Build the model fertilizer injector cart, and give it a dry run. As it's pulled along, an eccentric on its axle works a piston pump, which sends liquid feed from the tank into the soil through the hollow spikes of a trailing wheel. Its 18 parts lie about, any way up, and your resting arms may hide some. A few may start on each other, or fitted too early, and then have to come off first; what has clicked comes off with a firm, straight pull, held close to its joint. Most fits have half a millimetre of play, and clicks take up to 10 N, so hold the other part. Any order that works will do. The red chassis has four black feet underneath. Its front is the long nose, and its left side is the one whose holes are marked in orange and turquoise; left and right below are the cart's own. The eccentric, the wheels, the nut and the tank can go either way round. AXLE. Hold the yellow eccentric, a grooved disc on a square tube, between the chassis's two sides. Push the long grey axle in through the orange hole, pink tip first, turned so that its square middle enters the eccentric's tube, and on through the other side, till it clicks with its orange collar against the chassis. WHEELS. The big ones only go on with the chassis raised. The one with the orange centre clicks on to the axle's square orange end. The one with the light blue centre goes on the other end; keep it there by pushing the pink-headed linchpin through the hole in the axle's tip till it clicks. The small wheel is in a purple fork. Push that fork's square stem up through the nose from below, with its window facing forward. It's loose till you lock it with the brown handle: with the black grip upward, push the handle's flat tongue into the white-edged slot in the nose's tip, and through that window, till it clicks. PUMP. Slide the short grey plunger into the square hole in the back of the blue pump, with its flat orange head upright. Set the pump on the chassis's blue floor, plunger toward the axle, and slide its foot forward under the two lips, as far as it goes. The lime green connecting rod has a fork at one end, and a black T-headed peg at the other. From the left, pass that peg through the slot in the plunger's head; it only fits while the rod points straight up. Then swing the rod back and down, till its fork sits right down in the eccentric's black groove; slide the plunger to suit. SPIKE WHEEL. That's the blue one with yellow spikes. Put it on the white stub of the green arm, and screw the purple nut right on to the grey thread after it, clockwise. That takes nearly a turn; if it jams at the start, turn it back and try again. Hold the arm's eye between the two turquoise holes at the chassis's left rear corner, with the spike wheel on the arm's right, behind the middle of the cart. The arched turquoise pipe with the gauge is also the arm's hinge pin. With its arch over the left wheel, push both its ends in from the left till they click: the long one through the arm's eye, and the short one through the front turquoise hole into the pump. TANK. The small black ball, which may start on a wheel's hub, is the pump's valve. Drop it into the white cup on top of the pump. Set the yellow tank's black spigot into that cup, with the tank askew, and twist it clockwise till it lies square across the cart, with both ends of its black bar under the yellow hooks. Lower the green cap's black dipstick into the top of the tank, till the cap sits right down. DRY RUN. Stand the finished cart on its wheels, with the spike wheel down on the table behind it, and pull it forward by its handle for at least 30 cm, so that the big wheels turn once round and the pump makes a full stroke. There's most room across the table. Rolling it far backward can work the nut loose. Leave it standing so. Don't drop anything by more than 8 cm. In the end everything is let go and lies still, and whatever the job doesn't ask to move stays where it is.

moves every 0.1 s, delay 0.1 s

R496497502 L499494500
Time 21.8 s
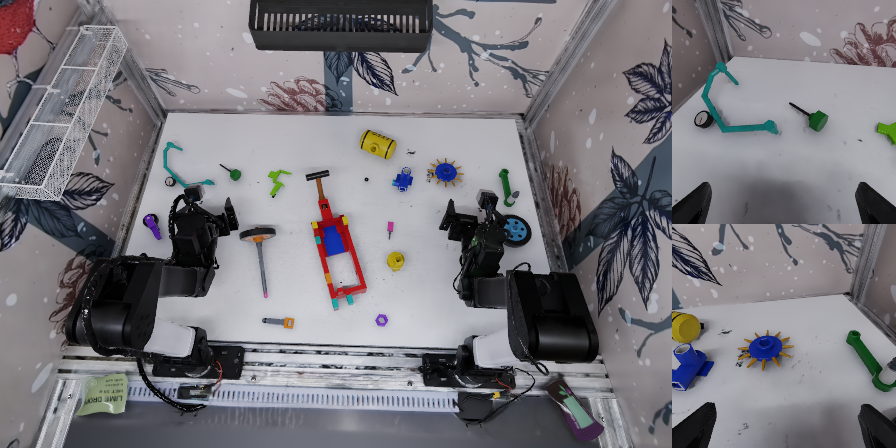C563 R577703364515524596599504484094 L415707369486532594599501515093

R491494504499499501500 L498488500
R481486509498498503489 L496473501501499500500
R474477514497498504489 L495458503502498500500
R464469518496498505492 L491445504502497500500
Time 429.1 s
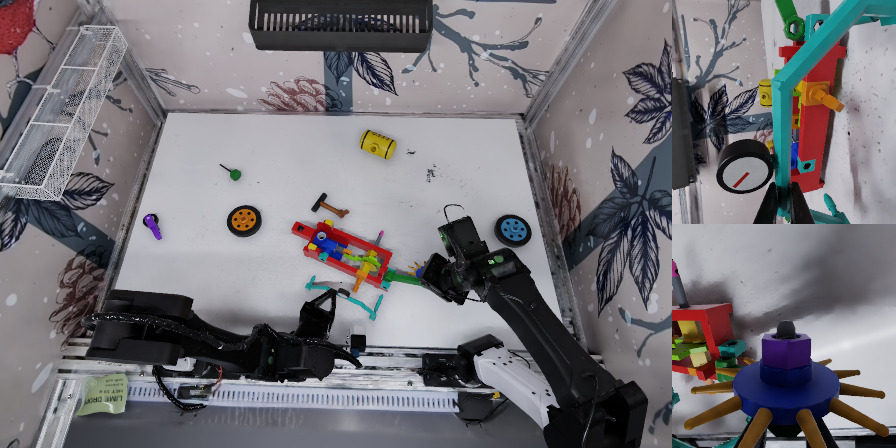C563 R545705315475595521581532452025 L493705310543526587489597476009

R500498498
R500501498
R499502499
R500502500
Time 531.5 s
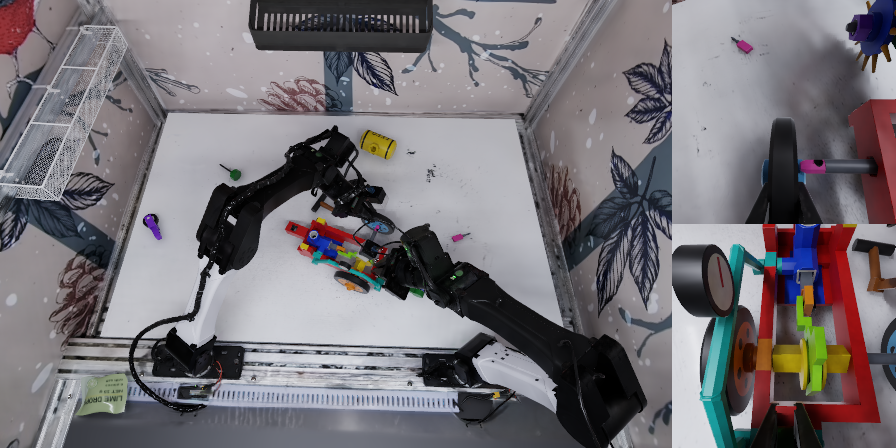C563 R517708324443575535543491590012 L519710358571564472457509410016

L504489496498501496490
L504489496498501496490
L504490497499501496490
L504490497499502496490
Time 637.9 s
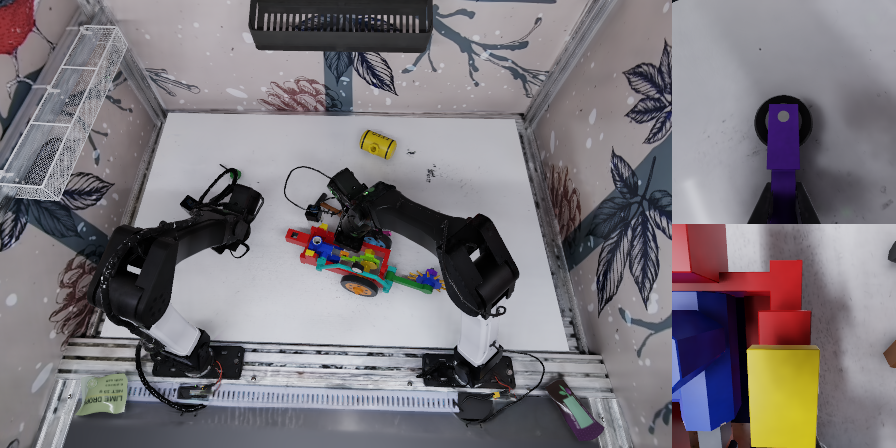C563 R498718346473596508531501595012 L416722356444574537550495587014

R492497493502485504490 L507501485498485507490
R493497492502484503490 L502506487498490507490
R494497492502484503490 L494505487498494507490
R495497491501484503490 L492502490498496507490
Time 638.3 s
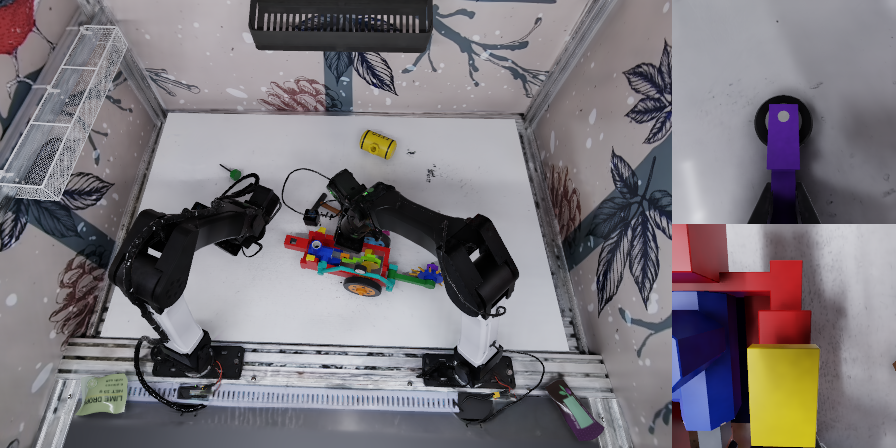C563 R498718345472596505521501598012 L419725354439573530539495592014

R494497491501484503490 L494501491497498505490
R494497491501484504490 L495500491496499505490
R494497492501484504490 L496500490495499505490
R493496491501484504490 L496500490495500504490
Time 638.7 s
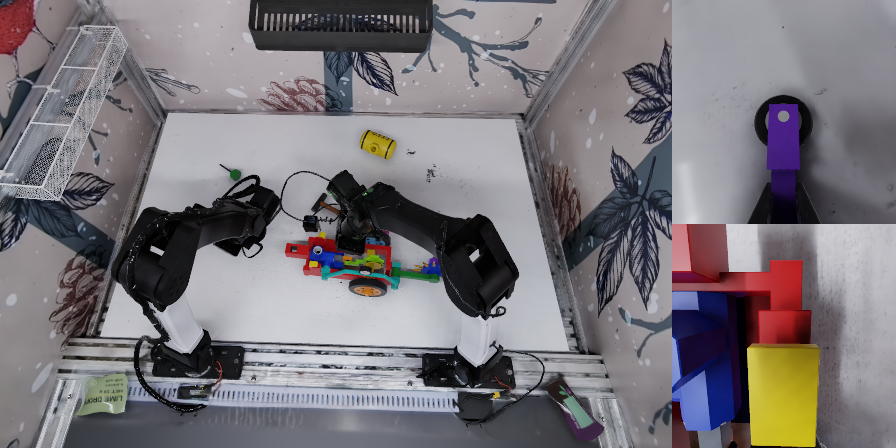C563 R498719343472596502511501599012 L419725355438572530537493593014

R493495492501484506490 L496500490495500504490
R493494492501485508490 L496500490495500504490
R493492494501488511490 L496500490495500504490
R493490495501490513490 L497500491495500503490
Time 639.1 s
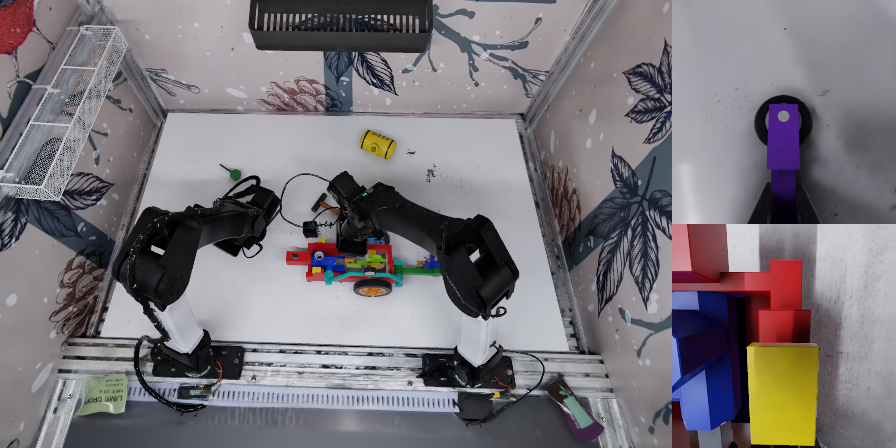C563 R498718341470595499500501600012 L418725354437572529537495593014

R493489496500493515490 L498499494496500502490
R493489497500494516490 L499499496
R492488498500495516490
R492488498500495516490 L501499502
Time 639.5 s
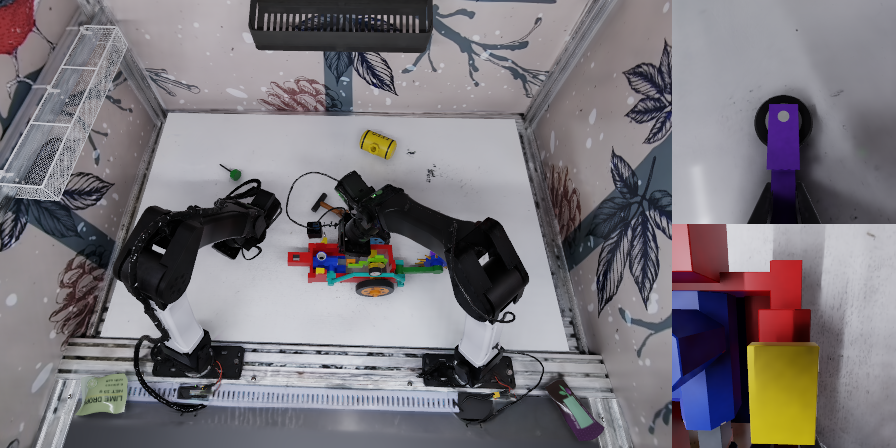C563 R498716340461592498498501600012 L417725352435571526537500593014

R492488498500495516490 L502499503
R492488498500495516490 L502499503
R492490498500495514490 L501499503
R491492498500495511490 L502499503
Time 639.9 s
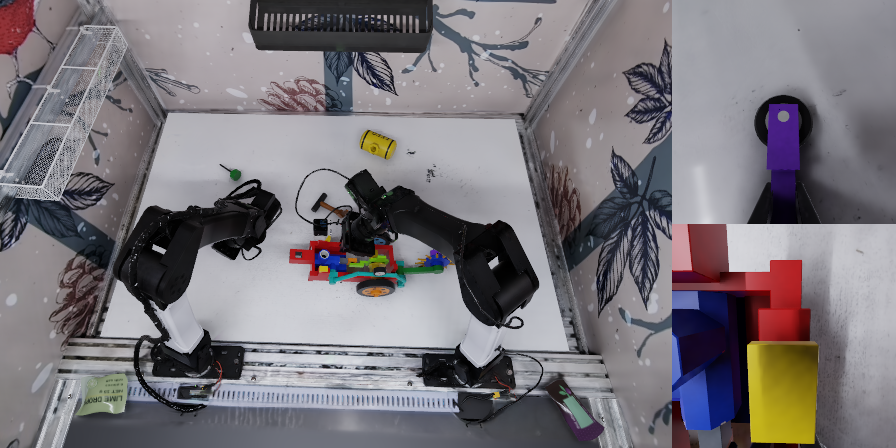C563 R499715340453588498498501600012 L417725351435571526537500593014

R490493498500496509490 L501499503
R491494498501496508490 L501499503
R491494499501496507490 L501499503
R492494499501496506490 L501499502
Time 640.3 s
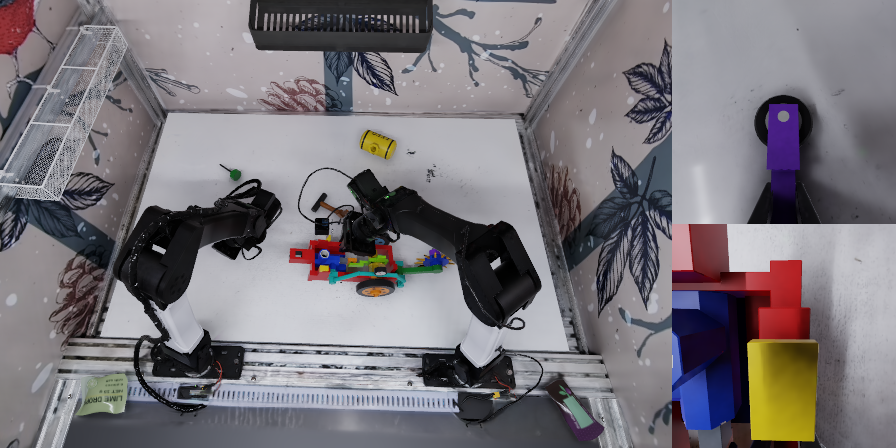C563 R498714340450587497497501600012 L417725352435572526537500593014

R494495499501497505490 L500499502
R495496500501498504490
R497497501501499503490
R498498501
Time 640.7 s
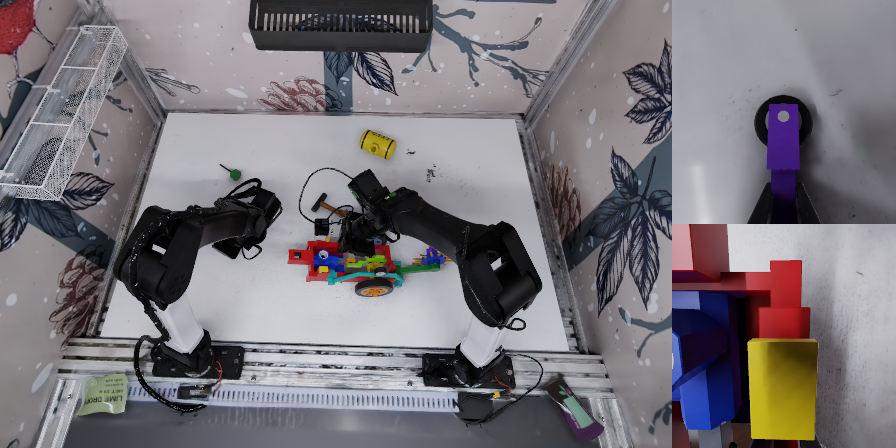C563 R496713339447584496494501600012 L417725352435572526537499593014

R499498502
R500499502
R500499502
R500499502
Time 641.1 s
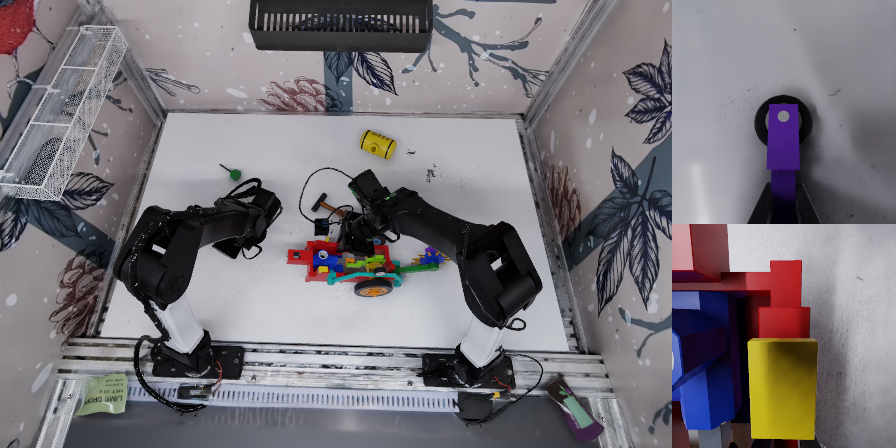C563 R496713339446584495494501600012 L417725352435572527537499593014

R500499502
R500499502
R500499502
R500499502
R500499502
R500499502
R500499502 L500500500500500501522
R500499502 L500500500500500501522
L500500500500500501518
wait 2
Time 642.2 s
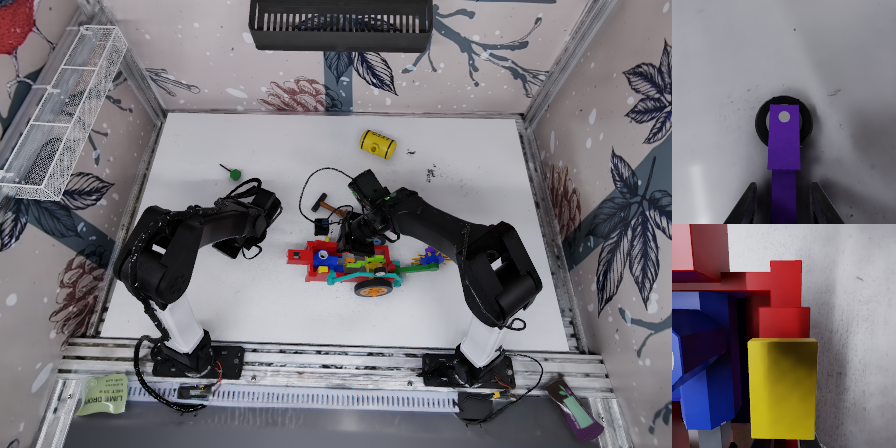C563 R496713339446584495494501600012 L417725352435571527537499593034

hold
L501499499
L502497499
L503496498
L504495498
L503495497
L503495497
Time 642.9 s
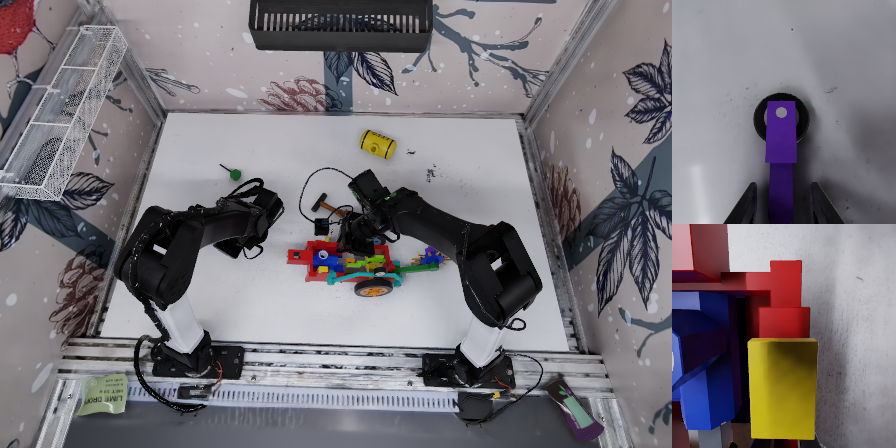C563 R496713339446584496494501600012 L419724352435571527538499593034

L505492496
L507490495
L509487494
L509486493
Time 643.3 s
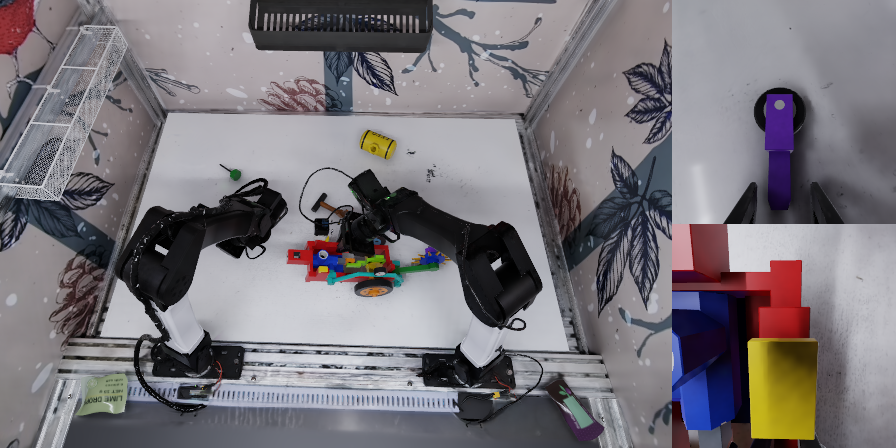C563 R496713339446584496494501600012 L421723352435571527538499592034

L509484493500500500500
L509482492
L508480492499501500500
L508479493498502500500
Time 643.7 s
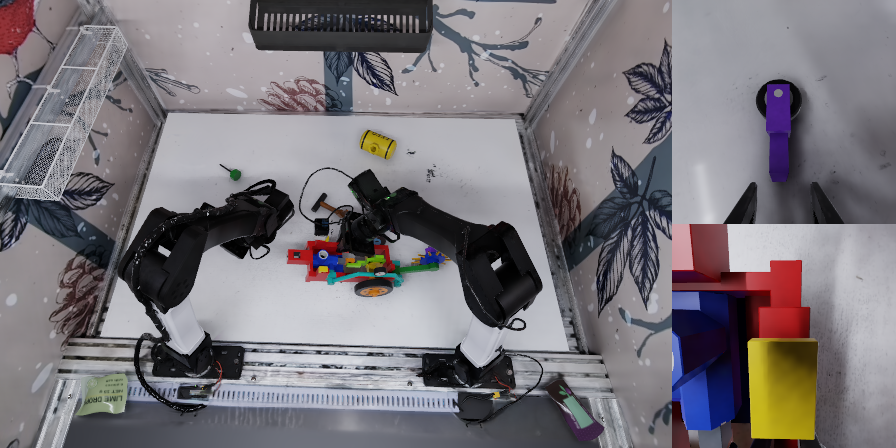C563 R496713339446584496494501600012 L424720350435571527540501592034

L505479494495506501500
L502480494493509502500
L499481494490513503500
L499481496487517504500
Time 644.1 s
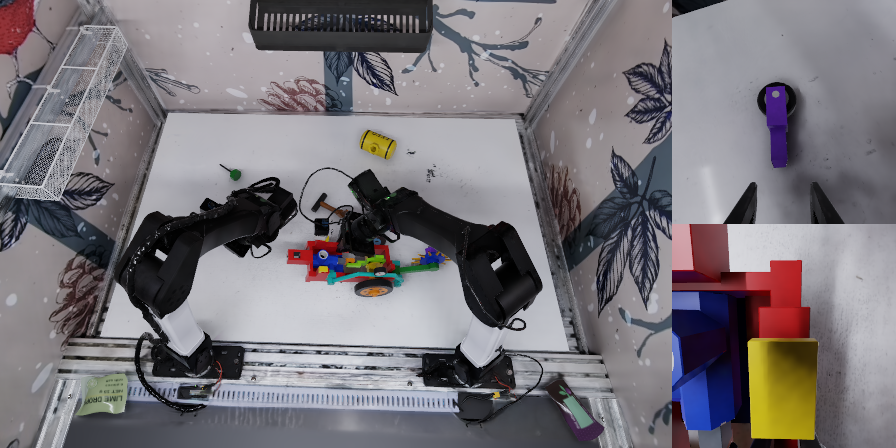C563 R496713339446584496494501600012 L426715350435571529545505589034

L498482498485520505500
L497482498484522505500
L496483499484522506500
L496484499484523506500
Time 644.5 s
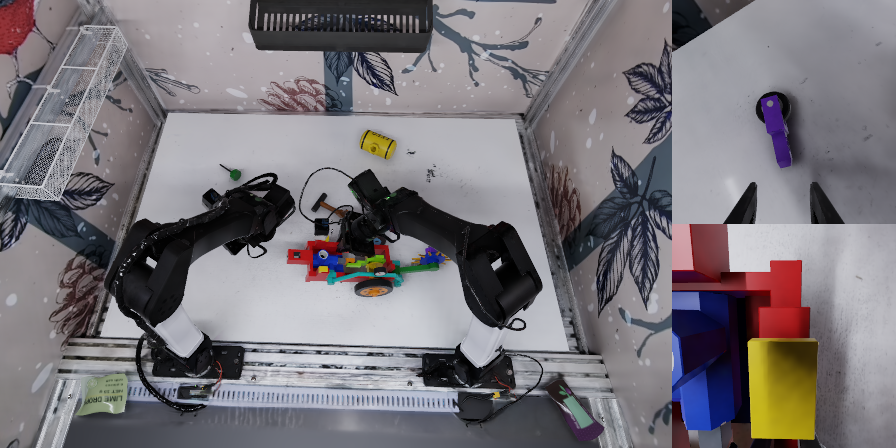C563 R496713340446584496494501600012 L426710350438571532561519577034

L495487498483523506500
L494489498483522506500
L494491498483522506500
L495494498483522505500
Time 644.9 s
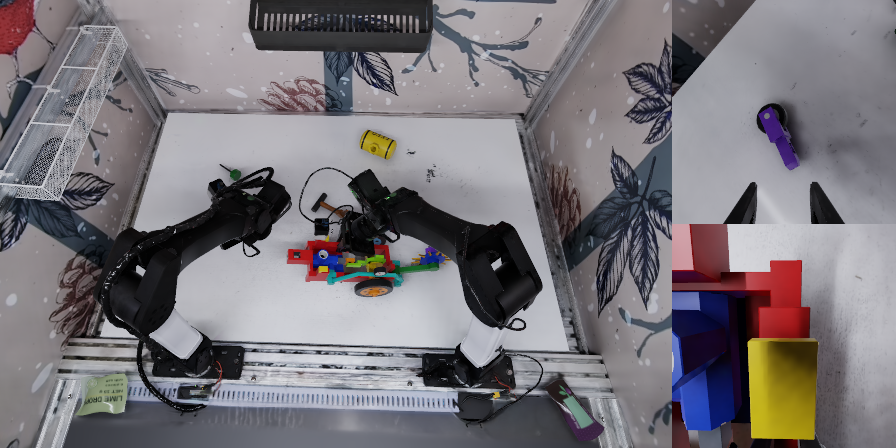C563 R496713340446584496494501600012 L425707350439571535574535558034

L495497498483523505500
L496498498483523504500
L497500498483523504500
L498501499483523503500
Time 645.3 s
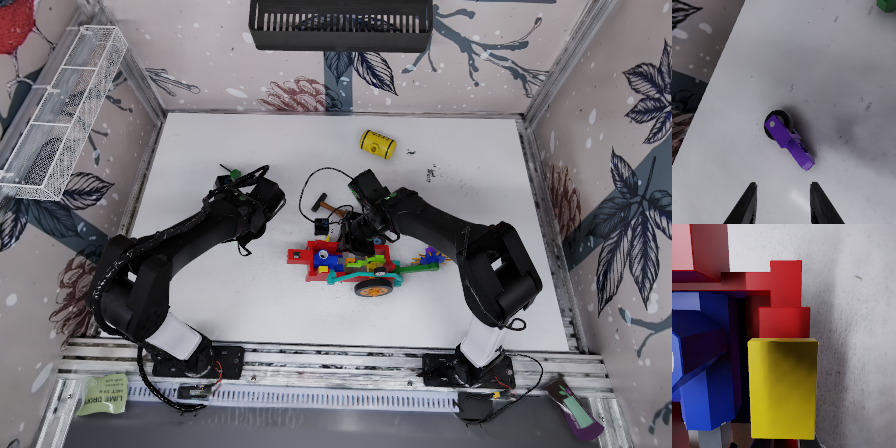C563 R496713340446584496494501600012 L423705350441572535580549534034

L499502499488516501500
L500502499493510499500
L501501499497505498500
L501501499499503497500
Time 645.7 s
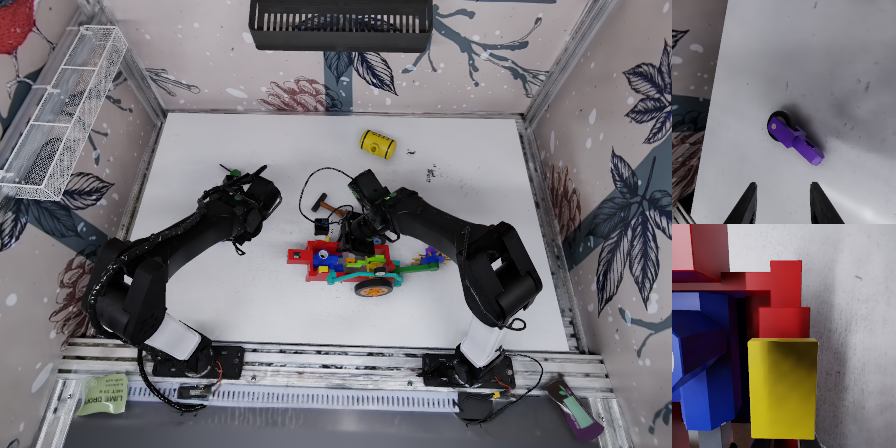C563 R496713340446584496494501600012 L423705350442574535581555517034

L500501499500501497500
L500501499501500496500
L499501499497506498500
L499500500492512501500
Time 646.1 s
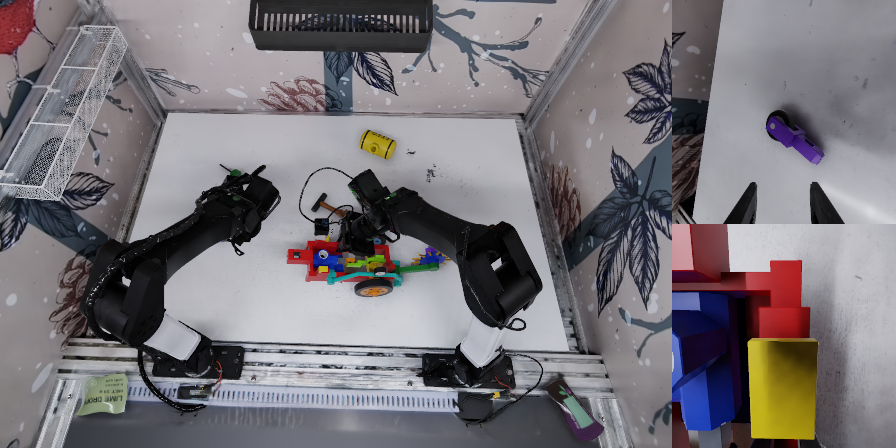C563 R496713340446584496494501600012 L422706350444575535583554515034

L499500501488518504500
L499501502486520505500
L498501502485522505500
L498501502485522505500
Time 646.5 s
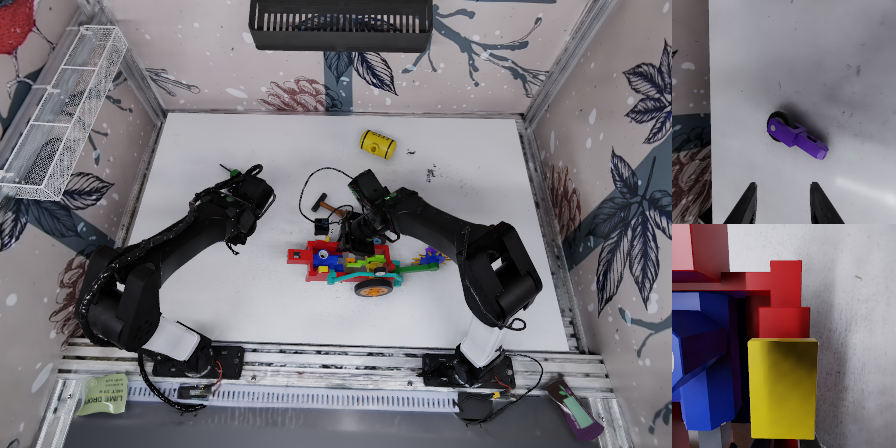C563 R496713340446584496494501600012 L421705350447577535581559494034

L498501502485523505500
L499501502485523506500
L499502502484523506500
L500501503484523506500
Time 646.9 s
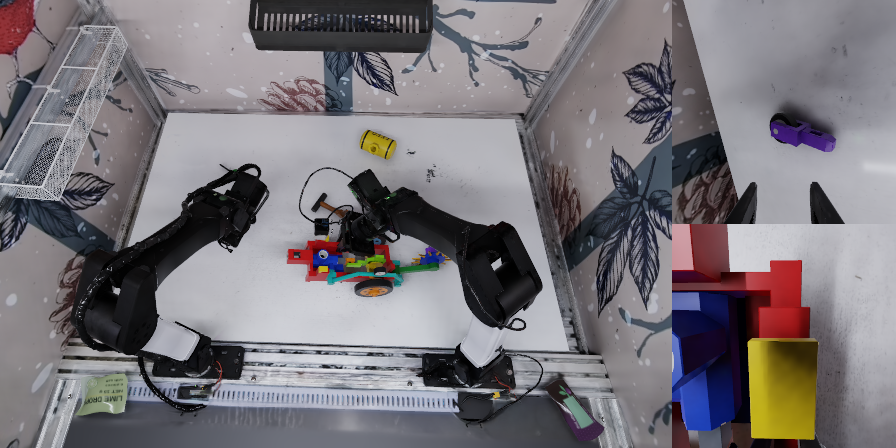C563 R496713340446584496494501600012 L420705350449579535573561468034

L499501503485523505500
L500500504485523505500
L500499504485523505500
L501498505486523504500
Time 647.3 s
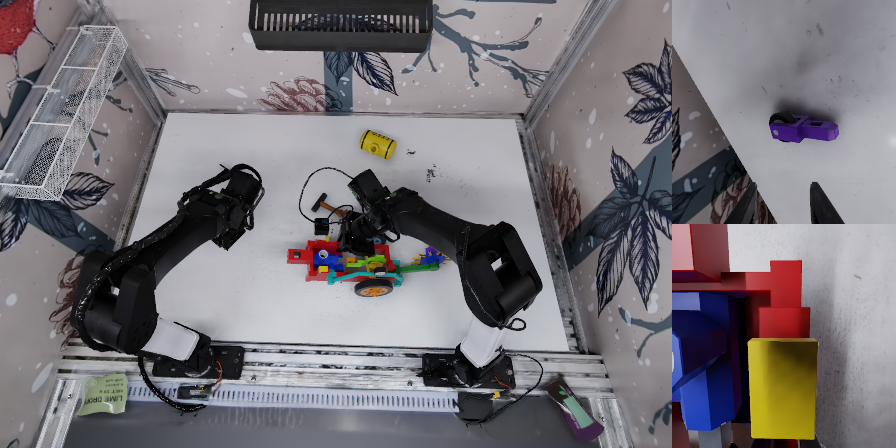C563 R496713340446584496494501600012 L419706350451581532559558444034

L501497505486523504505
L501497506486523504505
L501496507486523504500
L501496506485523504500
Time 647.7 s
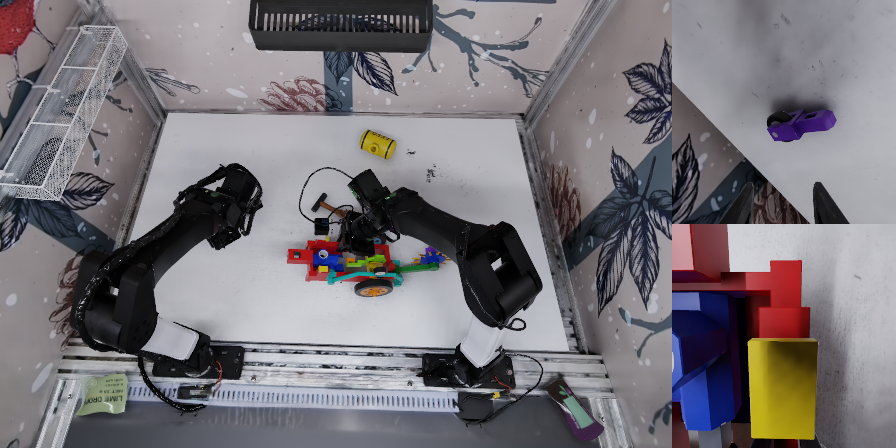C563 R496713340446584496494501600012 L418707350453583530542551425038

L501498505485523505500
L501500504484524505500
L500503504483524505500
L499505504483523505500
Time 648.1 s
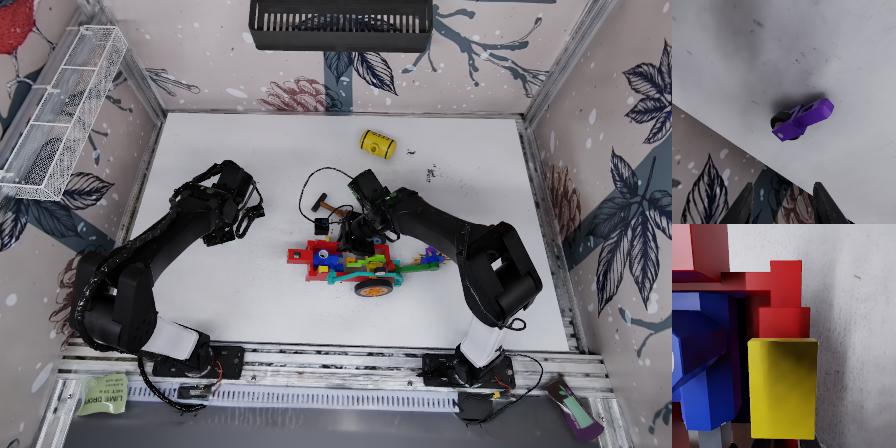C563 R496713340446584496494501600012 L417706351455585529521541411038

L500507505483523505500
L501508504483523505500
L501509504483523505500
L500509505483523505500
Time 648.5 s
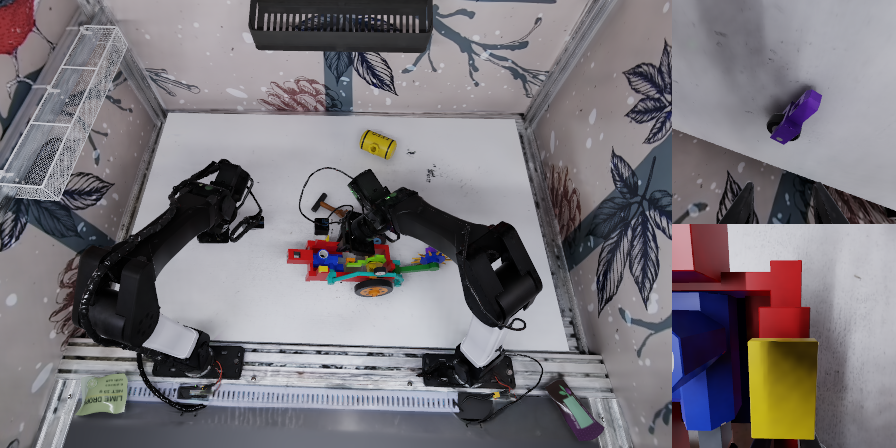C563 R496713340446584496494501600012 L416708351455586525498528404038

L500510505483522505500
L500510505484522505500
L501507505488517503500
L501507504488517503500
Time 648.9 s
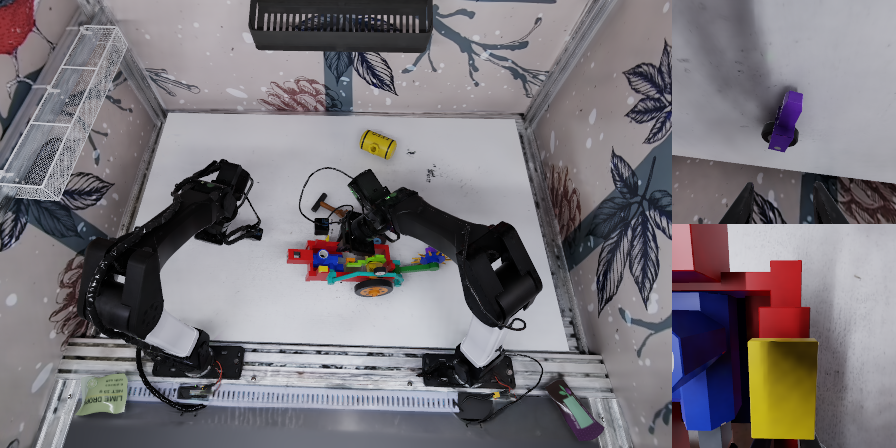C563 R496713340446584496494500600012 L415710351454586522477512403038

L500508505487517503500
L501508505490514502500
R500500498 L502506505493509501500
R500500498 L503503505497505500500
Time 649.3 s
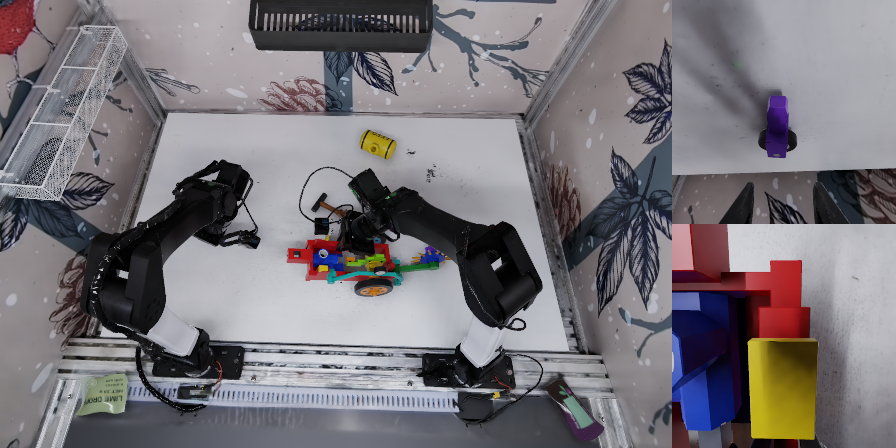C563 R496713340446584497494500600012 L415712352454586520464503407038

R500500498 L503503504498502499500
L503503504
L503503504
L502502503
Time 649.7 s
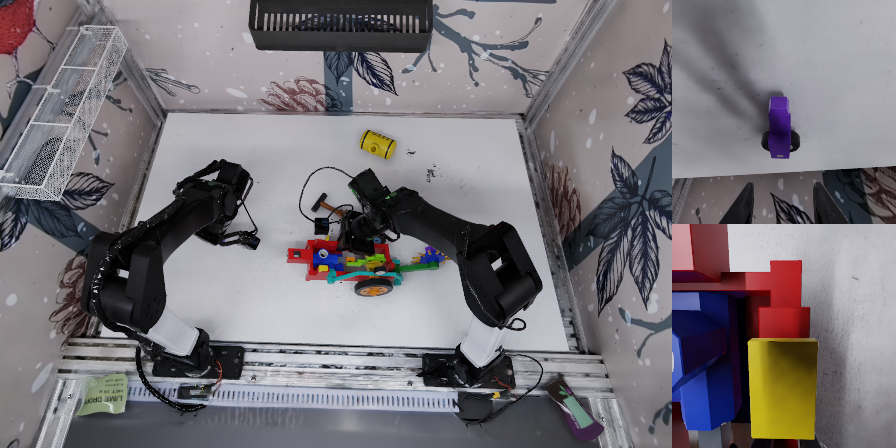C563 R496713340446584497494500600012 L415712353454587520463502407038

L502501502
hold
hold
hold
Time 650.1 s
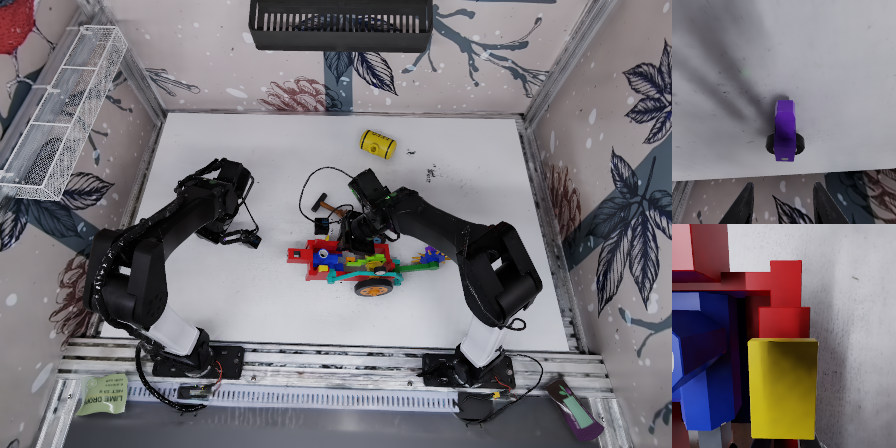C563 R496713340446584497494500600012 L415712353455587520462502407038

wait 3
L497503500
L495507501
L492512502499500501500
L492516502
L492517501
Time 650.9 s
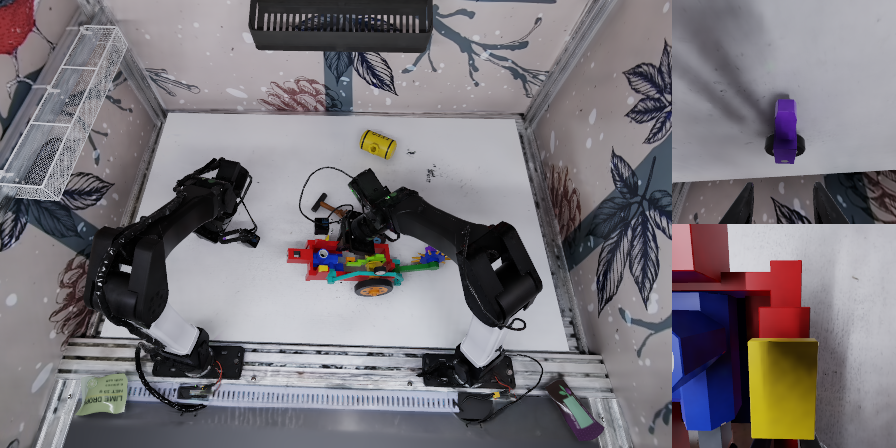C563 R496713340446584497494500600012 L414714354455587519464502407038

L494514499
L495512499
L495512499
L495513498
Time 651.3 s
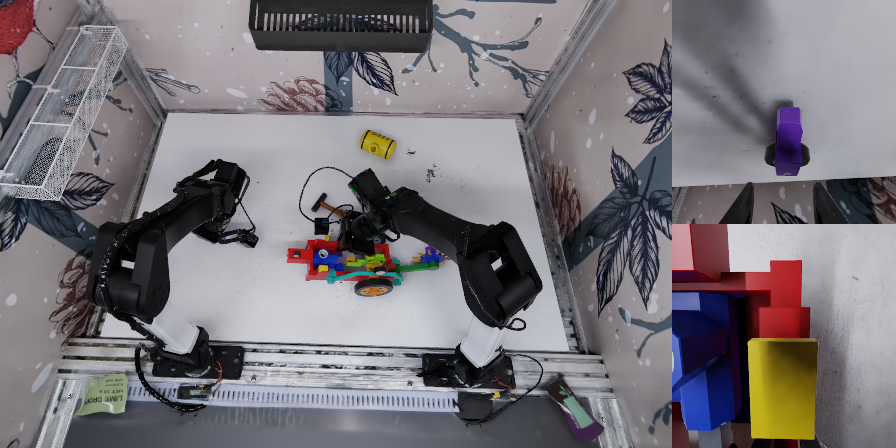C563 R496713340446584497494500600012 L412717355455587519463502407038

L495513497
L495512497
L496512497
L497510497
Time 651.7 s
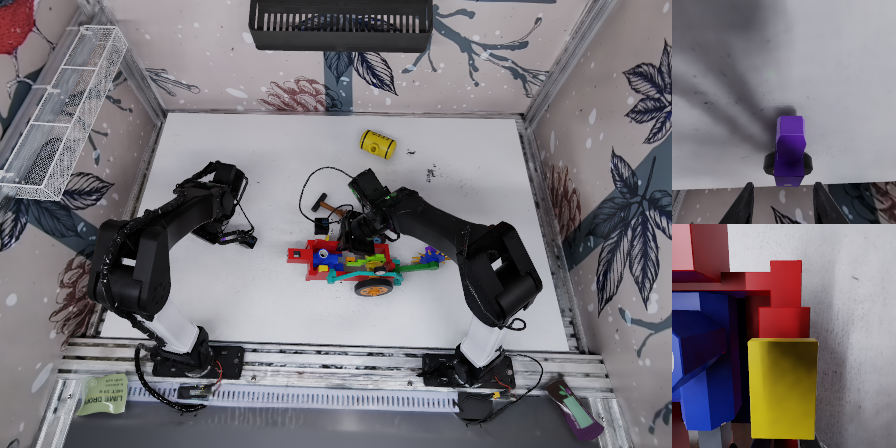C563 R496713340446584497494500600012 L411719356455587519463501407038

L498508496
L499506496
L499506495
L498506494
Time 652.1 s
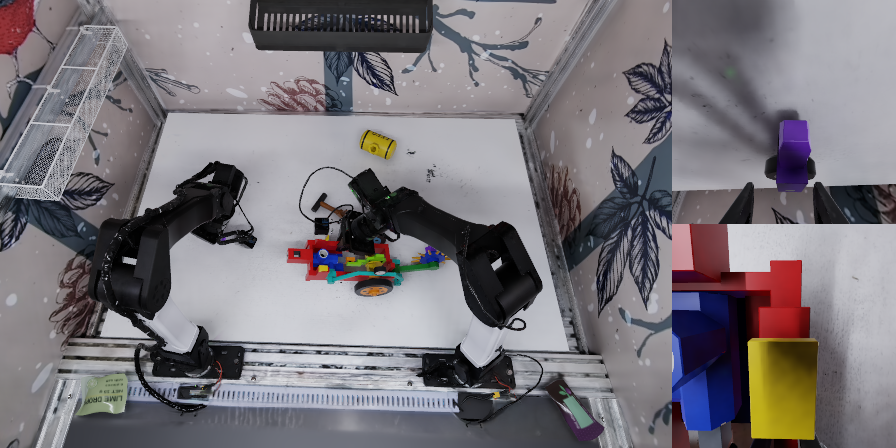C563 R496713340446584497494500600012 L411720356455587520463502407038

L498506494
L499505495
L500502498
hold
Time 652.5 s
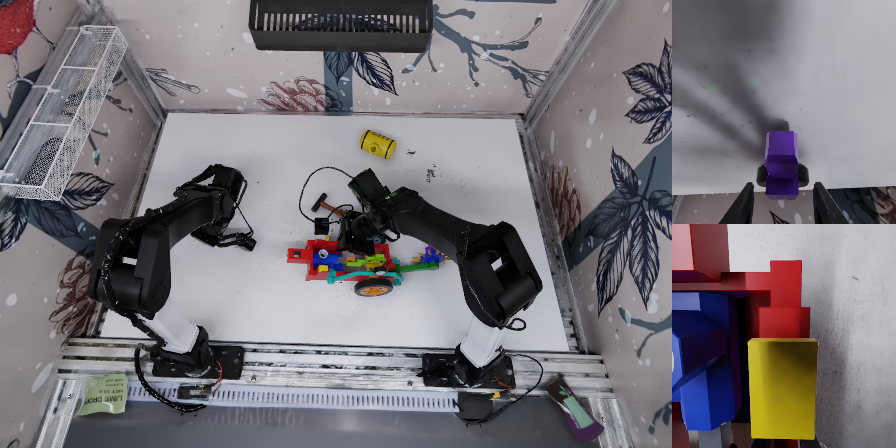C563 R496713340446584497494500600012 L410721355454587519463500407038

hold
hold
L500500500500500501462
L500500500500500501462
L500500500500500501484
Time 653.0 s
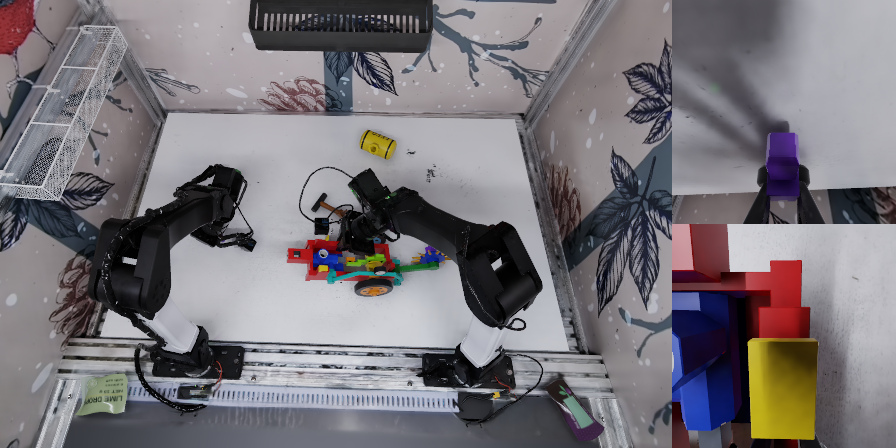C563 R496713340446584497494500600012 L410721355454587519463501407017

L500500499499500501484
L500500499499499501484
hold
hold
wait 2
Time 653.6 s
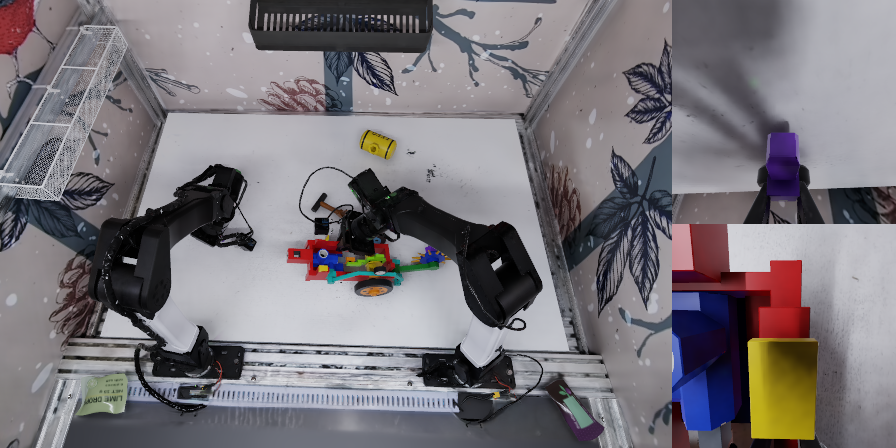C563 R496713340446584497494500600012 L410721355454587519463500407017

hold
hold
hold
hold
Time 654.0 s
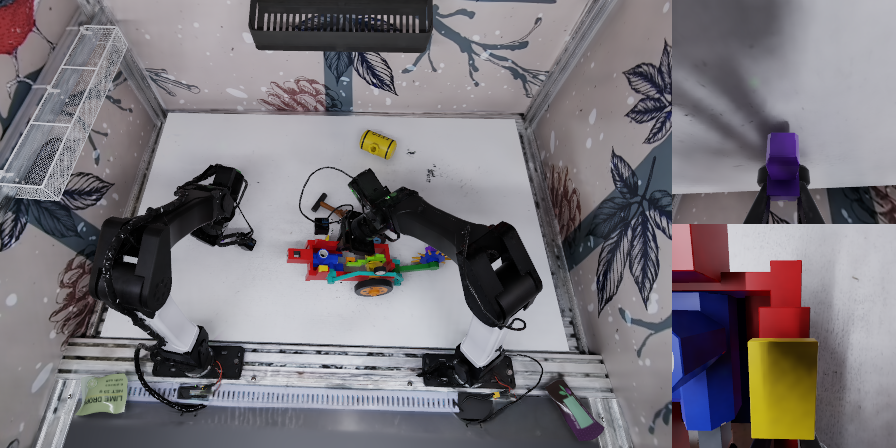C563 R496713340446584497494500600012 L410721355453587518464500407018

L500494500
L500488500
L503480499504497498490
L506474500509493497490
